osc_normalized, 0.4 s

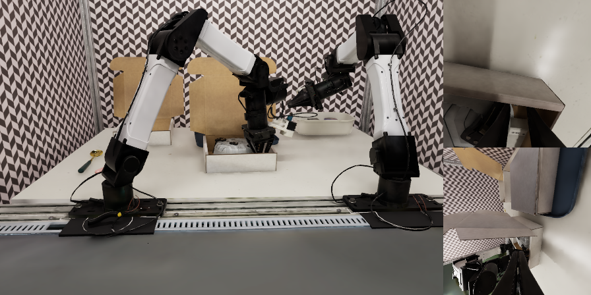R 422 -171 155, 8 90 -42, 1 -43 -90, 0. L 237 -43 38, 4 -13 -99, -97 -25 -1, 24. Camera -633 101 340, 95 -3 -30, -4 -100 0

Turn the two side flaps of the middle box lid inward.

[0.000, 0.000, 0.000, 0.000, 0.000, 0.000, 1.00, 0.002, 0.025, 0.442, -0.013, 0.008, 0.017, 0.55]
